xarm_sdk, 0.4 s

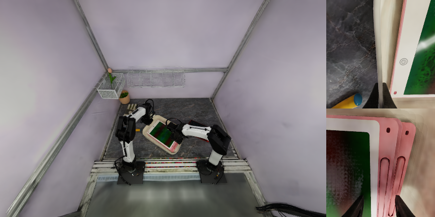R 198 -54 32, 2 4 -100, -55 -83 -5, 45. L 351 201 59, -2 -6 -100, -55 -83 6, 3. Camera -110 62 879, 63 -1 -78, -1 -100 0
right.set_servo_cartesian([197.9, -53.6, 32.4, -177.4, 0.3, -33.4])
right.set_gripper_position(421)
left.set_servo_cartesian([351.0, 201.0, 58.7, 176.7, -1.1, -33.5])
left.set_gripper_position(23)

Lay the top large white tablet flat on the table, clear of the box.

right.set_servo_cartesian([212.6, -23.9, 30.6, -173.2, -0.2, -23.6])
right.set_gripper_position(419)
left.set_servo_cartesian([332.8, 205.0, 35.4, 174.8, 4.0, -33.9])
left.set_gripper_position(0)
